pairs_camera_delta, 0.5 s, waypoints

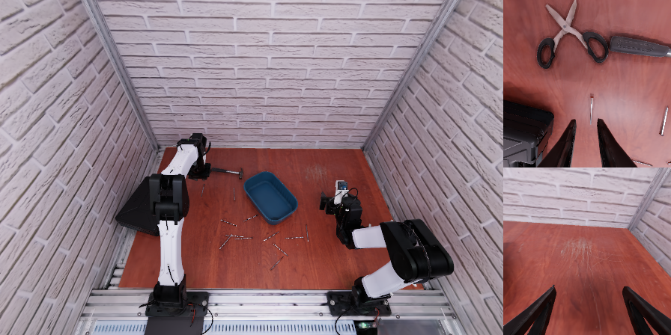R 353 117 934, 8 -49 87, 100 -1 -10, 89. L -236 52 1009, -9 53 84, 100 7 6, 28. Camera 882, 1 -64 -77

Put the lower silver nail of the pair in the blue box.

L: position x=+2 y=+10 z=-4 rotation rx=-2.9 ry=-0.3 rz=-0.6 grip=+1
